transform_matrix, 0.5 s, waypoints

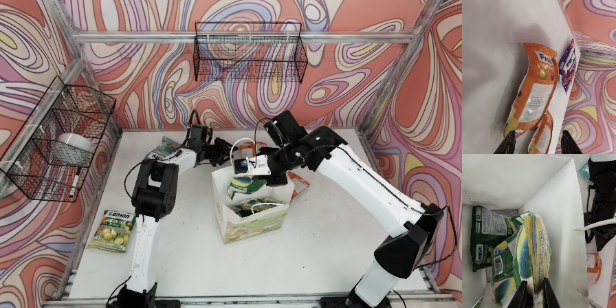R 299 -15 272, 22 50 -84, 93 14 33, 11. L 552 41 73, 37 -79 -48, 23 -43 87, 39. Camera -124 60 880, 64 -1 -77, -2 -100 0
right matrix: -0.282 0.933 0.224 0.299 0.856 0.140 0.497 -0.015 0.433 0.332 -0.838 0.272; gripper: 0.011
left matrix: 0.899 0.231 0.371 0.552 0.437 -0.426 -0.793 0.041 -0.025 0.875 -0.484 0.073; gripper: 0.039

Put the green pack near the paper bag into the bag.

right matrix: -0.271 0.934 0.234 0.303 0.869 0.132 0.477 -0.016 0.414 0.333 -0.847 0.257; gripper: 0.010
left matrix: 0.899 0.233 0.372 0.552 0.438 -0.423 -0.793 0.041 -0.028 0.876 -0.482 0.074; gripper: 0.040
